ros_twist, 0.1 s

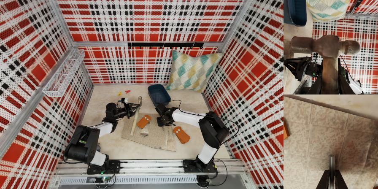R 290 -96 38, 23 6 -97, 18 -98 -2, 8. L 321 88 223, 39 -92 -3, 6 -1 100, 22. Camera -123 75 884, 64 -1 -76, -1 -100 1

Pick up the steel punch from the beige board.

right_twist: {linear: {x: 0.000, y: 0.000, z: 0.000}, angular: {x: 0.00, y: 0.03, z: 0.00}}
right_gripper: {position: 0.000}
left_twist: {linear: {x: -0.009, y: 0.002, z: -0.018}, angular: {x: 0.01, y: 0.05, z: 0.01}}
left_gripper: {position: 0.000}
